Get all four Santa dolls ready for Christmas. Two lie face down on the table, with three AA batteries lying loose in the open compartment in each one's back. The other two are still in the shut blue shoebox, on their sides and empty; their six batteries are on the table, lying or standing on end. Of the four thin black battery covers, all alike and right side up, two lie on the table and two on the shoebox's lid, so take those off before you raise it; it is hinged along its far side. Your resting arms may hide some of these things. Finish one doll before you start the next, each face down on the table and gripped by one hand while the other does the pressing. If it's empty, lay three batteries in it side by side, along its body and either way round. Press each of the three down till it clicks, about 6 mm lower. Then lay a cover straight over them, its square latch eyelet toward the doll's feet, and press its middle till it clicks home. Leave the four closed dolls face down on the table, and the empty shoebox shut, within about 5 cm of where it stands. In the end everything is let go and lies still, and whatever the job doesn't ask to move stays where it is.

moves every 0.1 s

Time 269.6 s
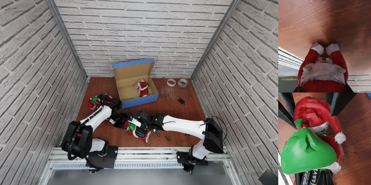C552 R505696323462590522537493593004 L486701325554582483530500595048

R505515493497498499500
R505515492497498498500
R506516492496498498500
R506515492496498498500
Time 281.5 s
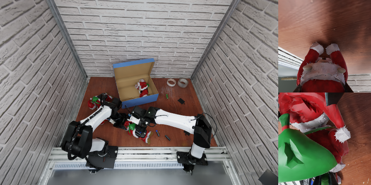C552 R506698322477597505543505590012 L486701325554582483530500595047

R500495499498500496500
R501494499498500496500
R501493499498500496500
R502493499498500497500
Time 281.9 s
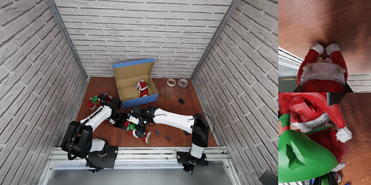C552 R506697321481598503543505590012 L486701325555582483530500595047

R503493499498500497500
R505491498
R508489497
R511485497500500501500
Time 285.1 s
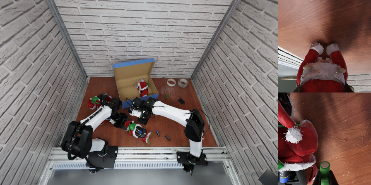C552 R512698334490600501539503592012 L486701325555582483530500595047

R517537520496491481500
R517537516496492483500
R517535510496493484500
R515532507496495486500
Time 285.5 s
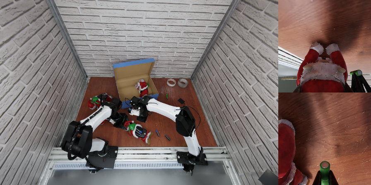C552 R513707341501600499534501594012 L486701325555582483530500595047

R513525504497496489500
R513523501497497490500
R513521499497497491500
R512523499497498492500
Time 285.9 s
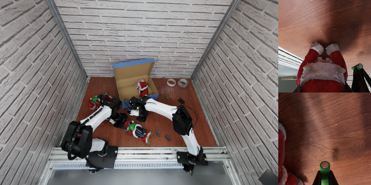C552 R514710342504600498532501595012 L486701325555582483530500595047

R512524498497498492500
R511524499498499493500
R511525498498499493500
R512527497498499493500
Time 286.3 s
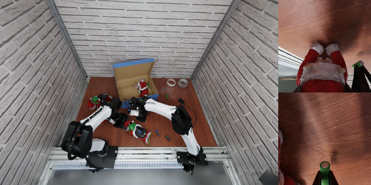C552 R513712343504600499532500595012 L486701325555582483530500595047

R513527496497499492500
R514525495497499492500
R513522495497499492500
R514520495497499492500
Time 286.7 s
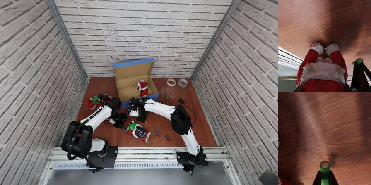C552 R513714343504600499532500595012 L486701325555582483530500595047

R514519495497499492500
R514520495497499492500
R513517495497499493500
R509511496498499495500
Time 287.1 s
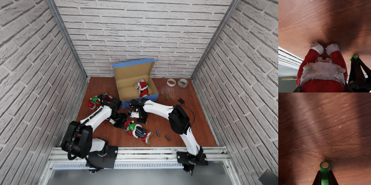C552 R516718342510599496531500595012 L486701325555582483530500595047

R504503499
R502499499
R502499499
R502499499
R502499499
R502499499
R502499499
hold
R502499499
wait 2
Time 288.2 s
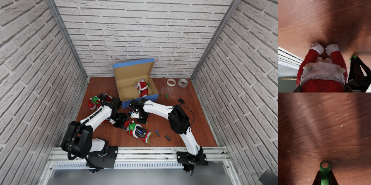C552 R516719342510599496531500595012 L486701325555582483530500595047

R501499499500500499514
R501499499500500499514
R500499500500500500509
R496500501
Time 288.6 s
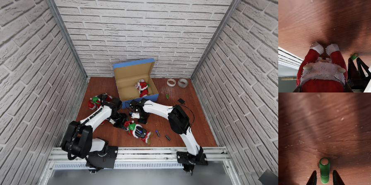C552 R518719341513599496530500595025 L486701325555582483530500595047

R495500501
R495500501
R496487504
R497474506
R494456499503501506500
R492444490505502510500
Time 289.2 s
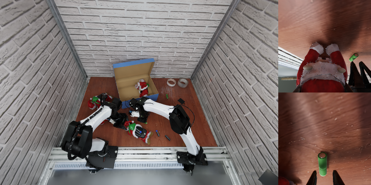C552 R517713342512599497531499595025 L486701325555582483530500595047

R488438474508504516495
R483435462510506521495
R477448457510507522492
R472462463509507522492
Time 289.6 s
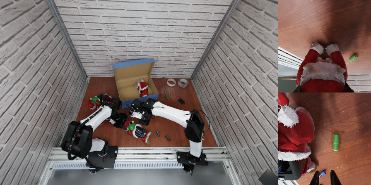C552 R516696331496600507533495594017 L486701325555582483530500595047

R474476473508508519492
R479485486505508515493
R480489489505507514495
R480490491506506514495
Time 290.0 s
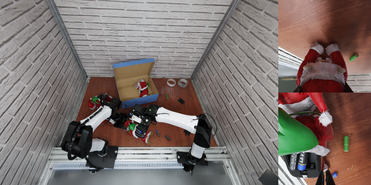C552 R512694324487599511539495592004 L486701325555582483530500595047

R481491488506505513495
R481489490506504513500
R483488495506504512500
R486491500505503510500
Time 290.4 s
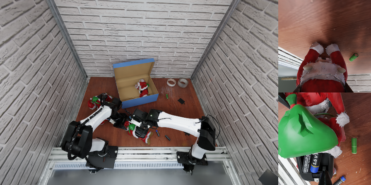C552 R510694319482597513541495591000 L486701325555582483530500595047

R488494503504503508500
R489496503504502507500
R490498503503502507500
R490497502503501506500
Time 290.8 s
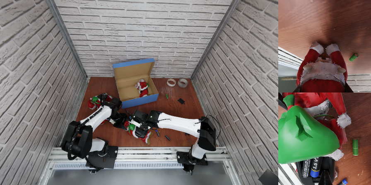C552 R510696319481597514542495591000 L486701325555582483530500595047

R490494502503501506500
R490491502503501506500
R491491502503501506500
R491491502503501505500
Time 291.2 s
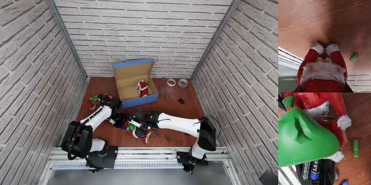C552 R509697320480597515542495590000 L486701325554582483530500595047

R492491501503501505500
R493492501503501505500
R495492502502500504500
R497495502
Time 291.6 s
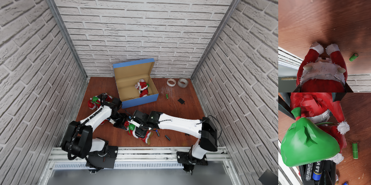C552 R507695320476596517543495590000 L486701325554582483530500595047

R499498501
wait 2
R499503505500501499500
R498505508500502499500
R496508509
R495511507
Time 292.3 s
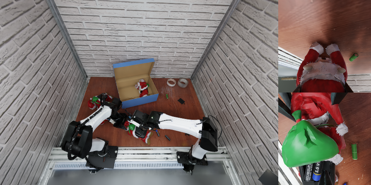C552 R507695320475595518543495590000 L486701325554582483530500595047

R494514507
R495516507
R497514506
R499512504
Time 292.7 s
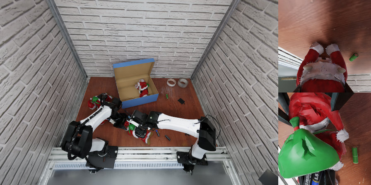C552 R505696321474595518543495590000 L486701325554582483530500595047

R498512498497500498500
R497513491496499498500
R496514487495498498500
R495514484494498498500
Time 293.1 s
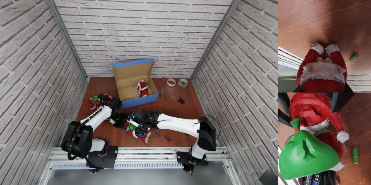C552 R505696321474595518544495590000 L486701325554582483530500595047

R495515483493497498500
R495515483493497498500
R497514487494498498500
R498513490495499498500
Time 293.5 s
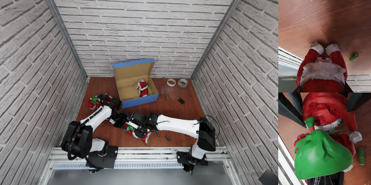C552 R504696318473595515542497591000 L486701325554582483530500595047

R499513493496499498500
R500513494496499498500
R503511504498501497500
R507510513501503496500
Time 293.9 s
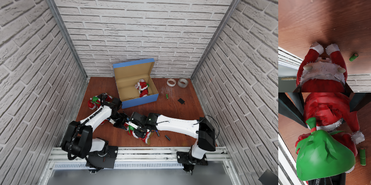C552 R503697317473595515542498591000 L486701325554582483530500595047

R507508513501503497500
R508502512501502497500
R510497511502502497500
R513491506503499499500
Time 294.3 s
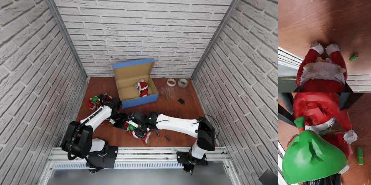C552 R505697320474595516544497590000 L486701325554582483530500595047

R515484500504496501500
R516480497505494503500
R514479497505493504500
R509486499504495503500
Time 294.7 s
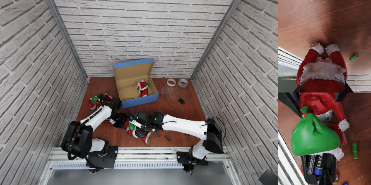C552 R509692318470594518540495591000 L486701325554582483530500595047

R505494501503496501500
R502499502
R502500502
R501499502
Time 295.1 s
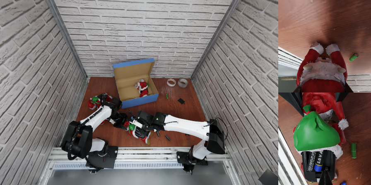C552 R509692318470593518538495592000 L486701325554582483530500595047

R502499502
R501498502
R501498502
R501498502
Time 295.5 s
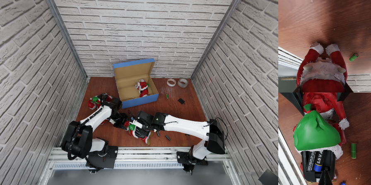C552 R509692318470593518537494593000 L486701325554582483530500595047

R501498502
R501499502
hold
hold
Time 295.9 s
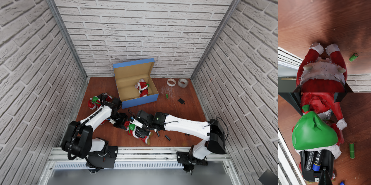C552 R510691319469593519537494593000 L486701325554582483530500595047

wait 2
R500501499494501500521
R500502499489502500521
R499503498483503501514
R496503495478503501500
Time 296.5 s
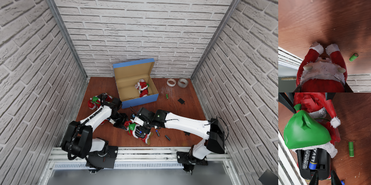C552 R511691321469594514540500591020 L486701325554582483530500595047

R495506492475503501500
R496507489473503501500
R497507487472503501500
R497505487472503501500
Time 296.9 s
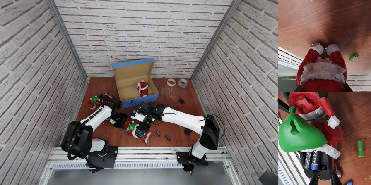C552 R511692322468595496544519588020 L486701325554582483530500595047

R496505487472503501500
R496504486471502501500
R496504486473502501500
R497502486475502501500
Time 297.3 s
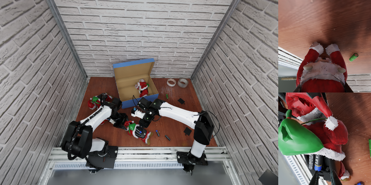C552 R510694322466591478547538580020 L486701325554582483530500595047

R497502486479501501500
R496502487483501501500
R495505487487500500500
R494507488490499500500
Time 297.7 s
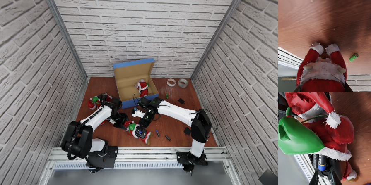C552 R510694320464588469548546575020 L486701325554582483530500595047

R494508489492499500500
R495507490493499500500
R496506491493499499500
R497506492493499499500
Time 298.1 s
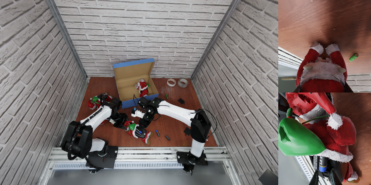C552 R509694320464587468548547574020 L486701325554582483530500595047

R497506492493499499500
R497506491493499499500
R497505491494499499500
R498504493495500499500
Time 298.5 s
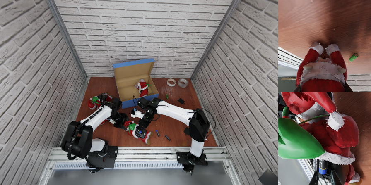C552 R509696319465587465548549573020 L486701325554582483530500595047

R499501495497500499500
R499498497
R499498498
R499499499
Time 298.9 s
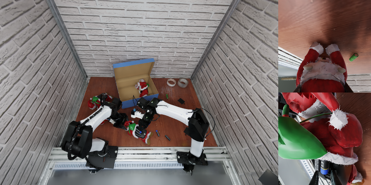C552 R509696318465586463548551572020 L486701325554582483530500595047

hold
hold
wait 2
R499503500
R498505499
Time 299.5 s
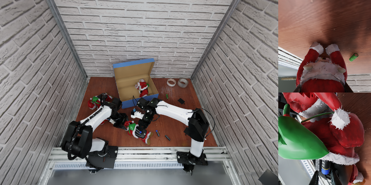C552 R509696318465586463548551571020 L486701325554582483530500595047

R497507499
R497509499
R497511499
R498511499
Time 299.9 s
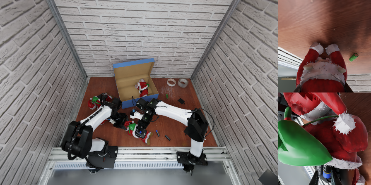C552 R507697317465586463548551572020 L486701325554582483530500595047

R499512498
R500512498
R501510498
R502509499
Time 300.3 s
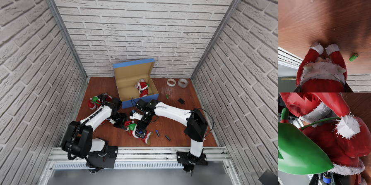C552 R507698317465586463548551572020 L486701325554582483530500595047

R502508500
R502507500
R502507499500500500494
R502506499500500500494
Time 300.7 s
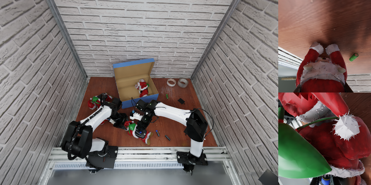C552 R507699317465586463548551572016 L486701325554582483530500595047

R502504500500500500490
R501501500500500500492
R500500500500500500492
R500500500500500500495
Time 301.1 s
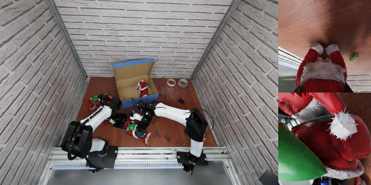C552 R507700317465586463548551571013 L486701325554582483530500595047

R500500500500500500495
R501499501501500501504
R502497503
R502496502502500503500
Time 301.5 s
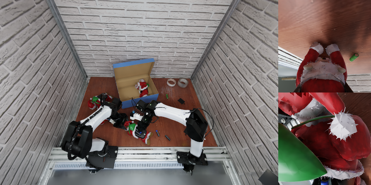C552 R507700317465586463548551571013 L486701325554582483530500595047

R502495502502500503500
R502494502503500504500
R502492503503500504500
R503491503504500504500
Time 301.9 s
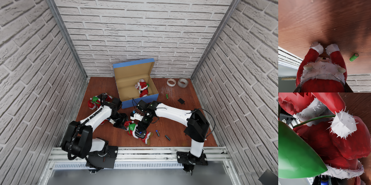C552 R507700317462585464547551572013 L486701325554582483530500595047

R503490502504499504500
R503489502504499504500
R503488502504499504500
R503487502504499504500
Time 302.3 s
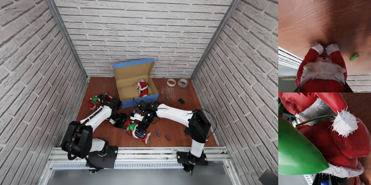C552 R507700317460585465546551573013 L486701325554582483530500595047

R503486501504499505500
R503486501503499504500
R503486501502499503500
R502487501
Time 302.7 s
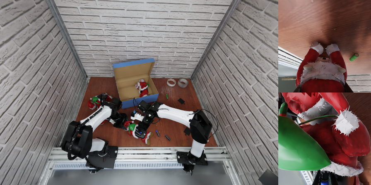C552 R507700317459585466544551574013 L486701325554582483530500595047

R502487501
R502487501
R502487501
R502488501
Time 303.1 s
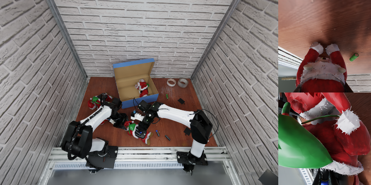C552 R508699317459585467543551575013 L486701325555582483530500595047

R502489501
R501493501
R498496502
R496497503
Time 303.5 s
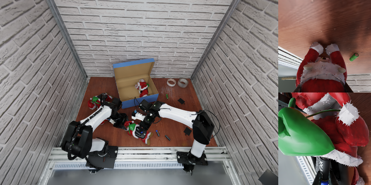C552 R509697316459585466544551574013 L486701325555582483530500595047

R496498503
R496499502
R497500501
R498501501
R498501501
hold
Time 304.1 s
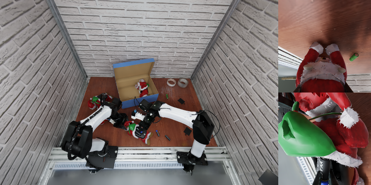C552 R509696317458584466543551574013 L486701325555582483530500595047

hold
hold
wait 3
R500501499504500498500
R499501499508499496500
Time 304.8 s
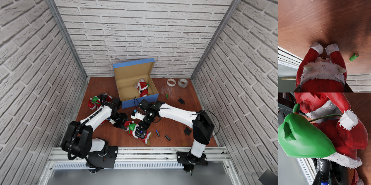C552 R508696317458585467543550575013 L486701325555582483530500595047

R501501501512498493500
R502501502515498492500
R503499504517498491500
R505499506518499490500
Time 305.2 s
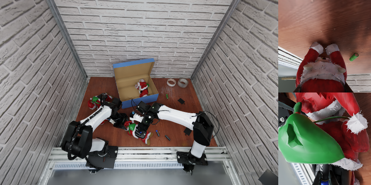C552 R507697316464590476542539582013 L486701325555582483530500595047

R505498507518499490500
R506498508518499490500
R508498507518500489500
R508497508519500489500
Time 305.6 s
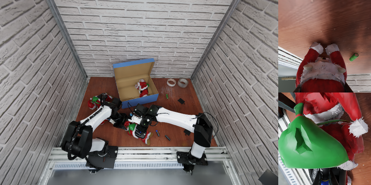C552 R507697317471595489542523588013 L486701325555582483530500595047

R508497508519500489500
R508496509519500490500
R508496509519500490500
R508496509518500490500
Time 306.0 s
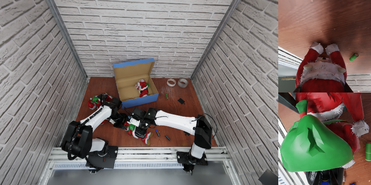C552 R507697317479598502540507592013 L486701325555582483530500595047

R508496509515501492500
R508496509513501493500
R508498508510502495500
R507497507507502496500
